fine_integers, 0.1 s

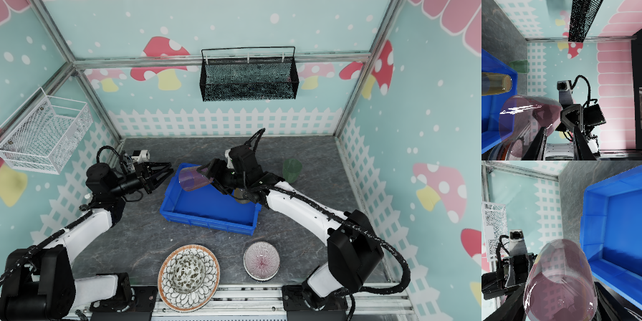R 315 39 260, 40 81 -43, -7 -44 -90, 63. L 326 161 284, 46 -89 0, -3 -1 100, 24. Camera -129 -76 880, 63 0 -77, -1 -100 -1
31462,3932,25968,-20076,3239,-3723,6318,32618,16121,28401,15430,3523,4009,2393

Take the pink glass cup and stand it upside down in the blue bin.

30259,2636,25028,-22590,3512,-4734,5660,33138,15804,26493,16025,2635,3056,2778
